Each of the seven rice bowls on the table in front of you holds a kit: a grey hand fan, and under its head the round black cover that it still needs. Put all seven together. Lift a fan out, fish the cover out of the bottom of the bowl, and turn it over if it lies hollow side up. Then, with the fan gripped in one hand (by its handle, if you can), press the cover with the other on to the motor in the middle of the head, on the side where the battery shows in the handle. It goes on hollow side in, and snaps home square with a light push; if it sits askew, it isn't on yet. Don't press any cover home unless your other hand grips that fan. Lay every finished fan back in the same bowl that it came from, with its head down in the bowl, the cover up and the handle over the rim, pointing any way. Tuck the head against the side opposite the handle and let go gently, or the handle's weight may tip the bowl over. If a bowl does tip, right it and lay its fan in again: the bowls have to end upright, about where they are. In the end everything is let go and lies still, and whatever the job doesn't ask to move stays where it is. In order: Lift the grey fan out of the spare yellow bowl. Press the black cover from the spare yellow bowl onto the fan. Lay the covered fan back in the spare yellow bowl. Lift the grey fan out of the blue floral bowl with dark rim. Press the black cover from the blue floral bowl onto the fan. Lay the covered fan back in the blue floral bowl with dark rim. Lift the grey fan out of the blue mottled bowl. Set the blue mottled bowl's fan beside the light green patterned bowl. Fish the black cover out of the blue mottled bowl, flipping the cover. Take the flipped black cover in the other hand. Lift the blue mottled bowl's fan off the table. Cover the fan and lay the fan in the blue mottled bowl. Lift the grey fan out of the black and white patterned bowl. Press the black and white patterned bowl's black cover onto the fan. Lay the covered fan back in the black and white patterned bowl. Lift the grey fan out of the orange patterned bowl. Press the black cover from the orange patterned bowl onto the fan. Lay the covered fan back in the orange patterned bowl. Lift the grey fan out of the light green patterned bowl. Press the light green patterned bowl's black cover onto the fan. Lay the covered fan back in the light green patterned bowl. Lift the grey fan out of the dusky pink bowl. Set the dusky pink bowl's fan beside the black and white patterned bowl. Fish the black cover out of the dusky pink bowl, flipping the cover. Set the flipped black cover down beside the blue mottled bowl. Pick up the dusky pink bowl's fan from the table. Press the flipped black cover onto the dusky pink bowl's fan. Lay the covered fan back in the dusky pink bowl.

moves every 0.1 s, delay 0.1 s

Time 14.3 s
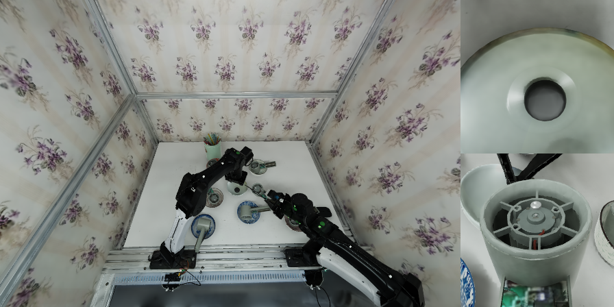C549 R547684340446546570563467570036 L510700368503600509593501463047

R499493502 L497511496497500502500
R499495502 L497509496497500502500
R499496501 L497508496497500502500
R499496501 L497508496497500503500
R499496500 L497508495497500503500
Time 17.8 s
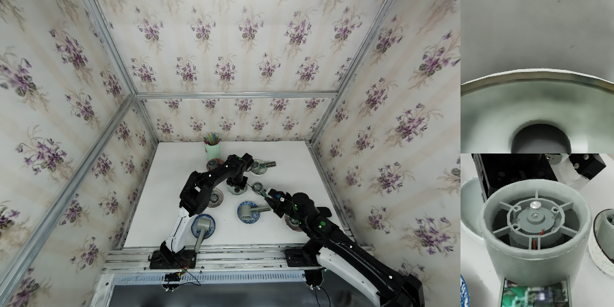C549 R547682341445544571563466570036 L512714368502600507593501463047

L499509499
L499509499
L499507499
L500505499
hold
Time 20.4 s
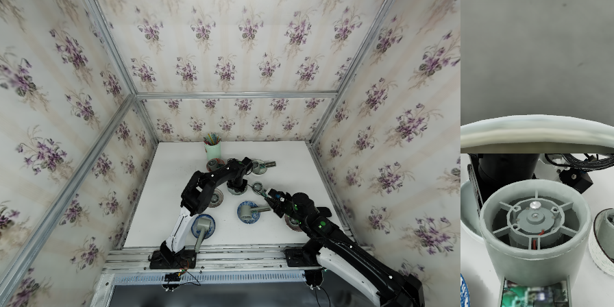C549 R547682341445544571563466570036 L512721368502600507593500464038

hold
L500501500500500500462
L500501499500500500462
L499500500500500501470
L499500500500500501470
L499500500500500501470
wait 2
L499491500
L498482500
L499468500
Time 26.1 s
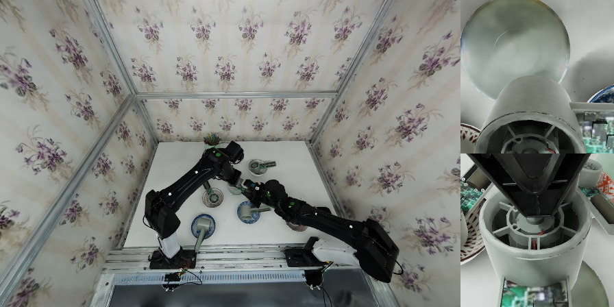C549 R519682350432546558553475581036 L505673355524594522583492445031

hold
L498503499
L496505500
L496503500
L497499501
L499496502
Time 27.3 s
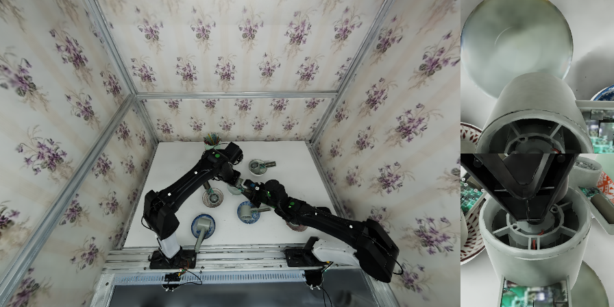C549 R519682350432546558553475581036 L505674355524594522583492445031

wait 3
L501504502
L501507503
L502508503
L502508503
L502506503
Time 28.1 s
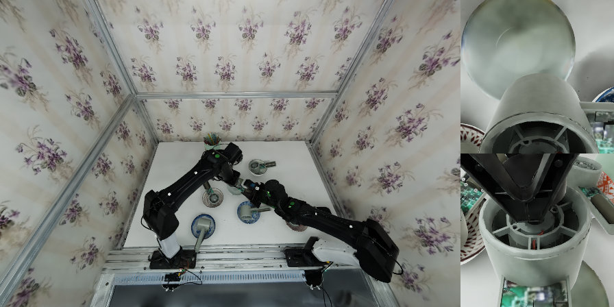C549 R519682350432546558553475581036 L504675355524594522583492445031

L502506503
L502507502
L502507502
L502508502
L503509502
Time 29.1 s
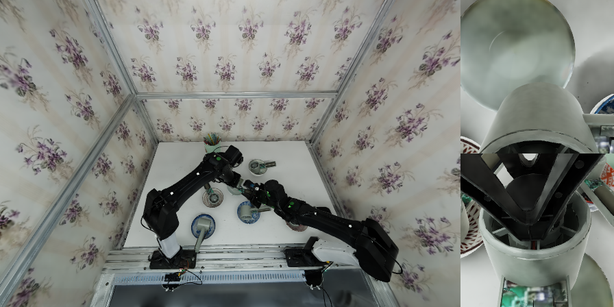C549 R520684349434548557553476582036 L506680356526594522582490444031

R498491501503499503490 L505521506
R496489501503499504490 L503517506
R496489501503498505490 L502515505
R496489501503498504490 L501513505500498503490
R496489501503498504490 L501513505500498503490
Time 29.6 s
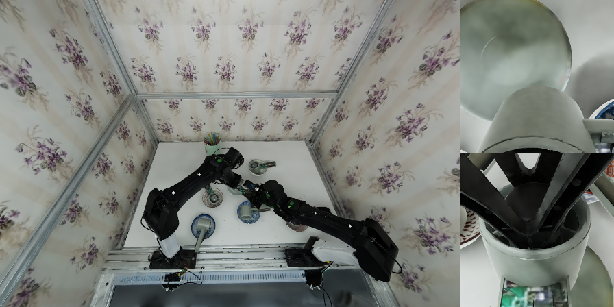C549 R520685349435550557553476581036 L507683356527594522582489444031

R495490500503498504490 L499508503500499503490
R495490500503498504490 L498504502500499503490
R495490500503498504490 L496498501500499503490
R495491500503498504490 L495492500500499503490
R496491500502498503490 L495490500499499503490
R497494499 L496491499
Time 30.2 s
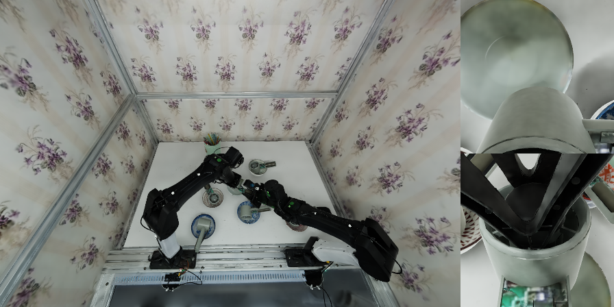C549 R520684350434547558553476581036 L506681356527594523582490444031

R499498498 L498496498
R501501498
R501503499
R502502499
R502502499
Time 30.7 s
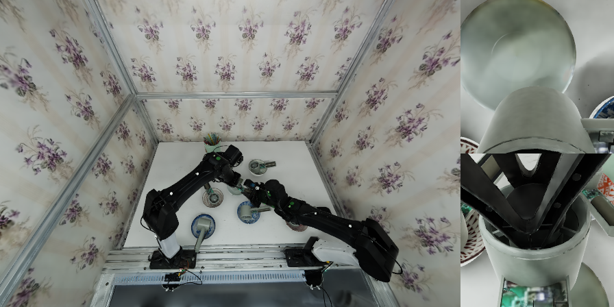C549 R519682350432545558553476581036 L505679356525594523583491444031

R502503499
R502504499 L501503500
R502505500 L501504501
R502505500 L501504501
R502504500 L501504501
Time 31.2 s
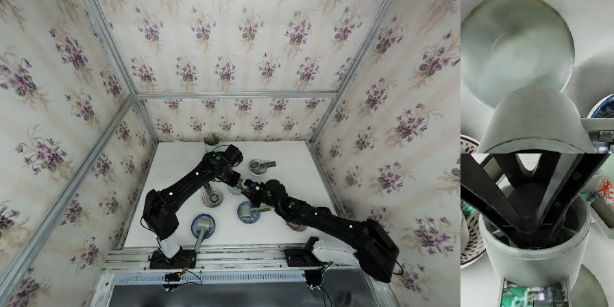C549 R519681350431545558552475582036 L505678356525594522583491444031

R502504500 L501503501
R501503500
hold
hold
hold
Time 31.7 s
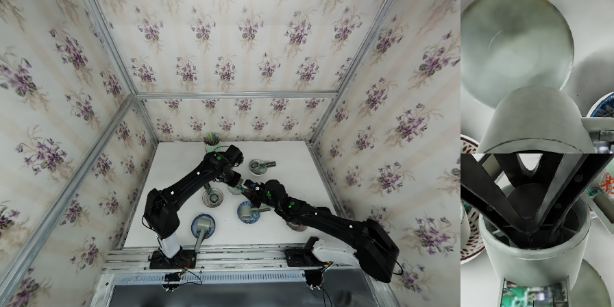C549 R519682349432546557552476582036 L506679356525595521582491444031

L500499502501499500514
L499499502501499500507
L499499501501499500505
hold
hold
hold
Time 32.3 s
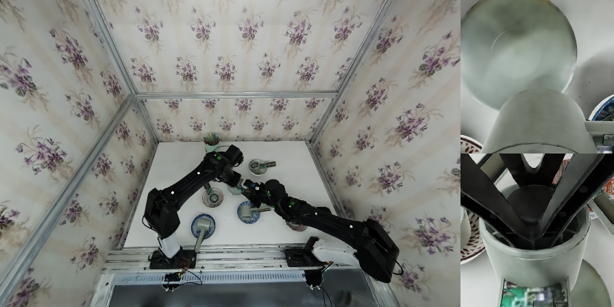C549 R519682349432546557552475582036 L506679356524595521583491444038

hold
L498490498
L496482497
L491470492
R502504500 L486460486500499500500
R504509499 L484462483
R505511499497502498490 L476476471497495502500
R505511499497502497490 L469490461496492503500
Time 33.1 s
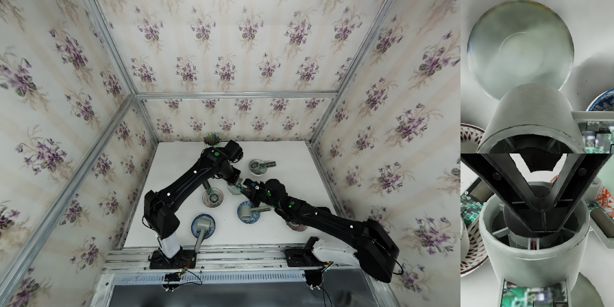C549 R518679350430543558552475582036 L505671356524594524583493445037

R505511499497502498490 L464500454495490504500
R506513501496500497490 L463505453495489505500
R506514503495499497490 L466507456496489505500
R507516505494498497490 L467508458496489505500
R508519510491496497490 L466509459496488505500
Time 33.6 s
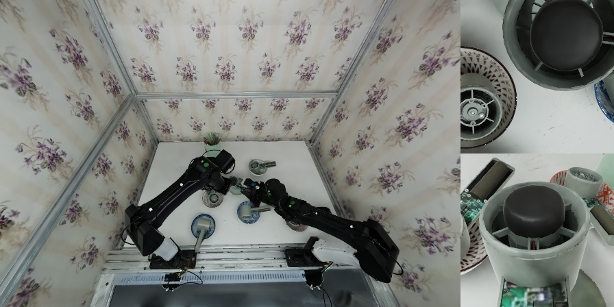C549 R519680350431544557552476582036 L493672342517596522589495455037

R508521513489494496490 L466509459496488505500
R507520515488492496490 L466510458496488505500
R505517515488489497490 L465510458496488506540
R504517513488488498490 L464511458496488506540
R503517509488488498490 L468509463496489506522
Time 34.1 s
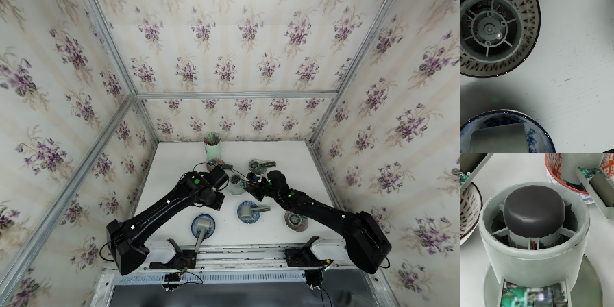C549 R522686357430552550550484585036 L483676329510597521594498466056

R502517505489488498490 L470509467497489505500
R502515503490489499490 L473508471497490505500
R502514502490490499490 L474508473497491505500
R502513500492492499490 L478505479497493505500
R502512499492493499490 L480504481497495505500
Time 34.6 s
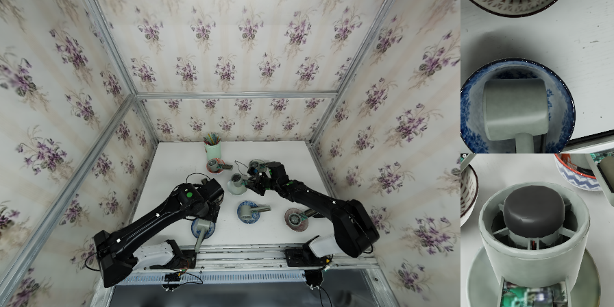C549 R524690363427557538541493591036 L475680317504598520597501477077

R502511498493494499490 L481504482497495504500
R502511500493494499490 L481504482497496504500
R502510500493495499490 L482503483498496504500
R502510499493495499490 L483503485498497504500
R502510498493495499490 L483503485498497504500
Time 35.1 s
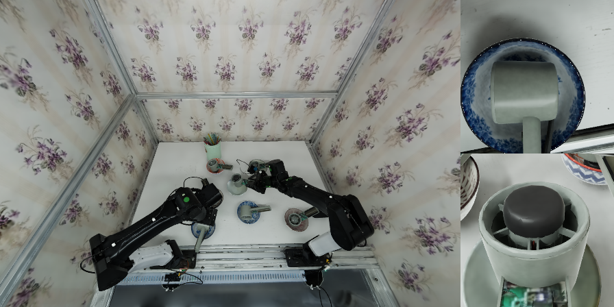C549 R525691364426559532538497592036 L473681314502598519598502482077

R503511498493495499490 L482503485497497504500
R502511498493496499490 L483502486498498504500
R502510497494496500490 L485502488498498504500
R501508495495496500490 L487502490498499504500
R501507495495497500490 L488501491498499504500
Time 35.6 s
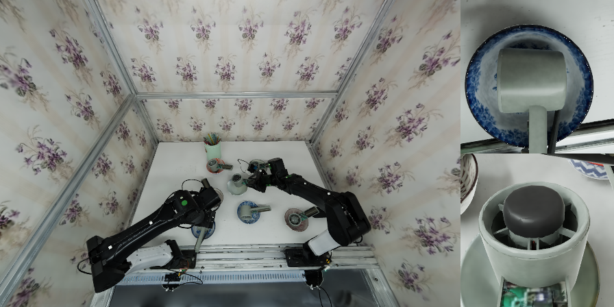C549 R525692365426561530536499593036 L471682312501598519599502484077

R501507496495497500490 L488501492498499504500
R501507496495497500490 L488501492498500504500
R501506496496498500490 L489501493498500503500
R501505496497498500490 L493501495
R500502497 L496500497
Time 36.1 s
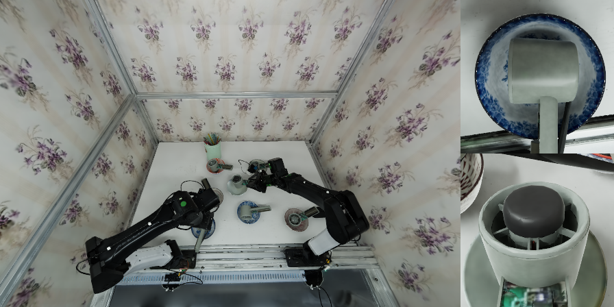C549 R526693365425561526534502594036 L469682310499598518599504485077

hold
hold
hold
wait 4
R498507502 L503509504499500500500
R496513503 L504517507497500499500
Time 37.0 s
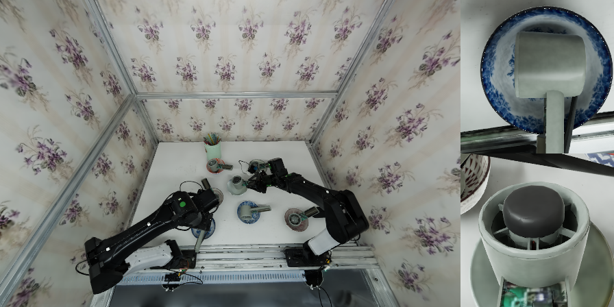C549 R526694364425562524533503594036 L468682309497599517599505485077

R495520503501501501490 L507530511495501499500
R494524503 L511537515493501497500
R495523501 L514535515494503496500
R495522500 L515532514495503494500
R494517500 L516527513497503493500
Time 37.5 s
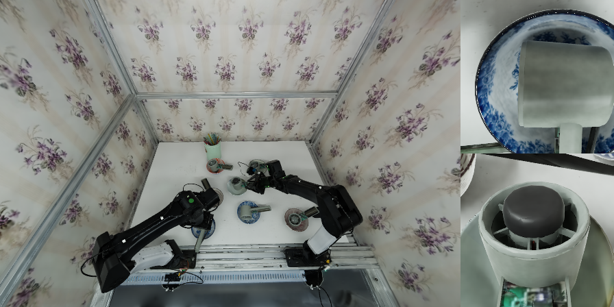C549 R525701366425561525533503594036 L467695312494599509599508485077

R494515499 L514525511498502494500
R495513497 L512519508499502495500
R497513496 L511516507499502495500
R498512495 L509513506500501495500
R498512495 L507513505499500496500
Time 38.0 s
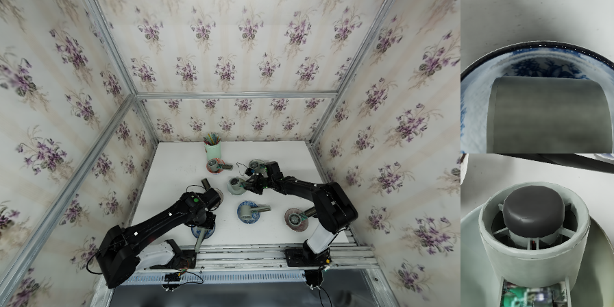C549 R523704367424560525533502594036 L469703315497600507598504483077

R498512495 L506512504499500497500
R499512495 L506511503
R500511495 L506511503
R500510494 L506511503
R500509494 L505510503
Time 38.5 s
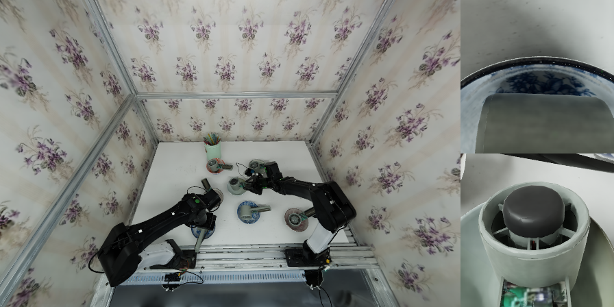C549 R522704368424559526533502594036 L469707315497600506598504483077

R500509494 L505507502
R500508495 L505504502
R500504498 L505502502
L504502501
L504502501
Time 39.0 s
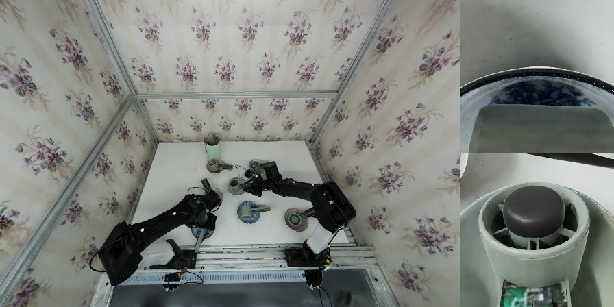C549 R522706366424560525534503594036 L470709315497600507598504482077

L504502500
L503502500
L502501500
hold
hold
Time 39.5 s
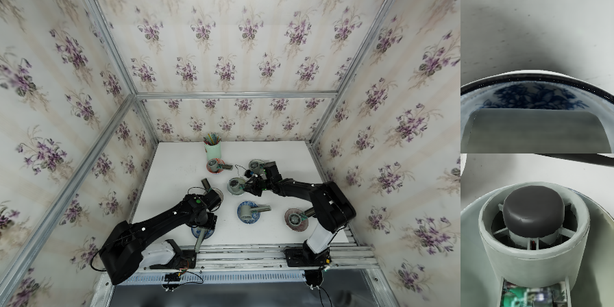C549 R522706366425560526534502594036 L470709316499600506598502483077

hold
hold
R501501500500500501515 L499500500500500500460
R501501500500500501515 L499500500500500500460
R501501500500500501513 L500500500500500500460
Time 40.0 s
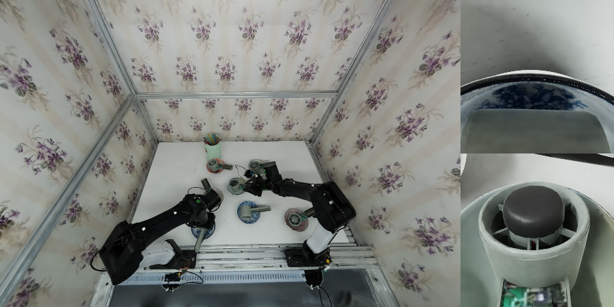C549 R522706366424560526534502594042 L471709316499600505598501483058

R501501499 L499500500500500500460
R502502498 L499500500500500500460
R501502498 L499500500500500500460
R501502498
hold
R504492498 L499491497
R507482496 L498481495
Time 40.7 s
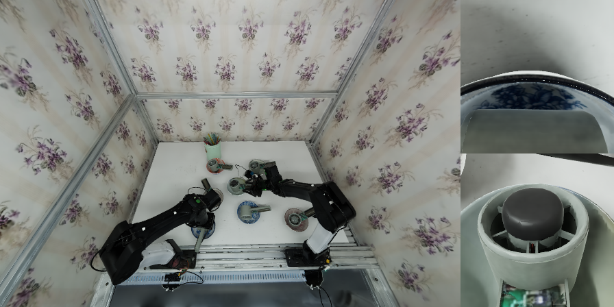C549 R522707366424560526534502594049 L471709316500600505598501483057

R515465489501499498500 L499460494
R521446485504499496500 L501439494
R520450478508498492500 L512440505501496497490
R516464474510497488500 L517453511498492496490
R516484471510498484500 L520468515494489496490
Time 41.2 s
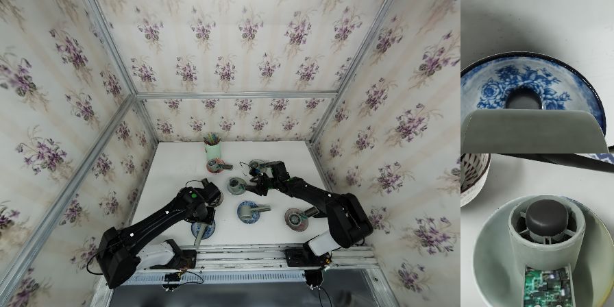C549 R528693361426561528534498594049 L473694318503600508599499484057

R512497477506498486500 L515482509493491497490
R514501476506499485500 L519485514495490494490
R515500477508499485500 L524487518495488492490
R515497472510499484500 L532485526495486491490
R513495478509499487500 L528487523496488491490
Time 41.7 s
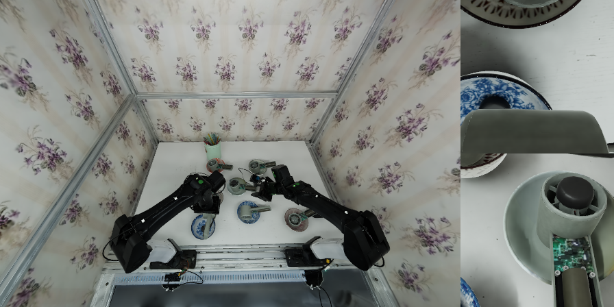C549 R531690352435568532530485594049 L480689325506600502600494495057

R514495480509500486500 L530486523497488490490
R516497479509500485500 L531486525497487489490
R517496473510500483500 L537484531496486489490
R516496479509500486500 L531487524497488490490
R517496480510500485505 L531487524497488490490
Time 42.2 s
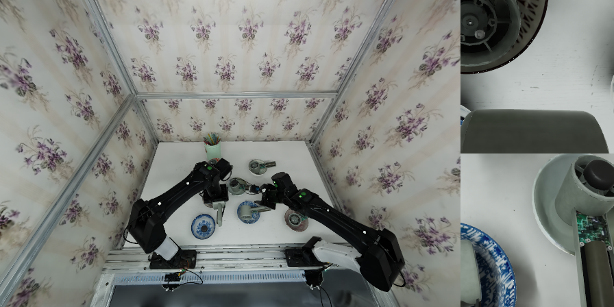C549 R534688343443573538525472593049 L489687334513599499599487509057

R519497478510501483505 L532486524496487489490
R519496473511500482500 L536484529496486489490
R519492472514501480500 L537485531495485488490
R520492473515502478500 L538485530495484488490
R519495483512504481500 L529487521496488490490
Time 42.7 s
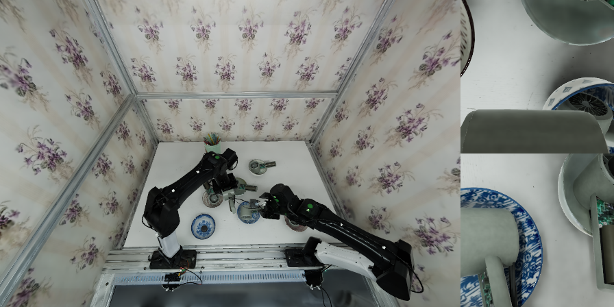C549 R536685330453576545512456589053 L501684346524597498594477525057

R515490490514506481500 L526487518496489491490
R508482494517506481500 L524487516496490491490
R495476494520503480500 L523487516496491492490
R491476498521504479500 L519489513497492493490
R486476506522505479500 L513491506497495495490
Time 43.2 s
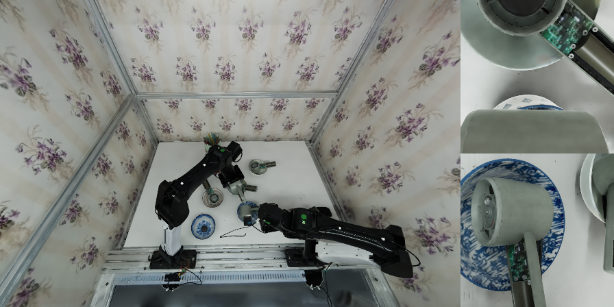C549 R535684321469579553496444583053 L509682354531595498589472536057

R481475510523505479500 L509492501497496496490
R475473513524504479500 L507492500498498496490
R472472513524502479500 L506493500499498496490
R471471513524501479500 L506493500499498496490
R471471513524500478500 L506493500499499497490
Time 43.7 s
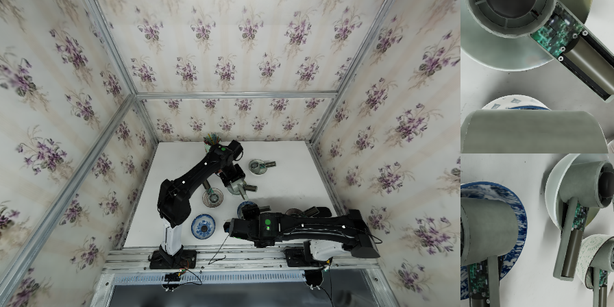C549 R520680322492571570476430568053 L511682355533594497587471540057

R474471512523499479500 L506493501500499497490
R478472511521499479500 L504494501
R490475508517499484500 L502498500
R493476510516499485500
R495477510515498485500
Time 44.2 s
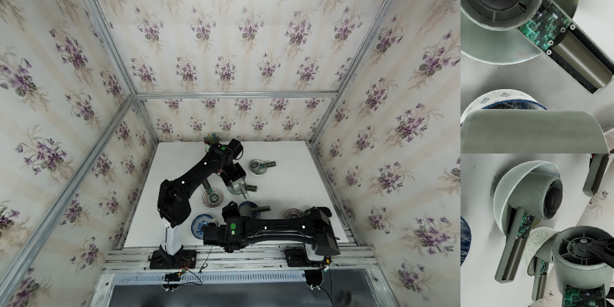C549 R507676325504557582460426554053 L512680355536593497585469542057

R494479510513498488500
R500483512510498490500
R506484513508498491500
R506485514508498492500
R506486515507499493500
